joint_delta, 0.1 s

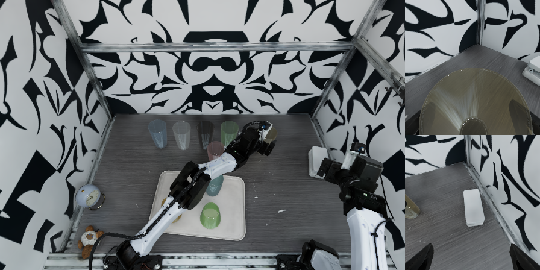R joints -23 49 46 -32 -1 -1, 272 -421 228, 76 -32 -57, -38 -92 0, 89. L joints -47 155 129 13 0 0, 507 -237 109, 66 -71 -24, -73 -68 -1, 90. Camera -118 66 894, 63 -1 -78, 0 -100 0

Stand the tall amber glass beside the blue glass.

R500500500500500500501 L500500500500500500497
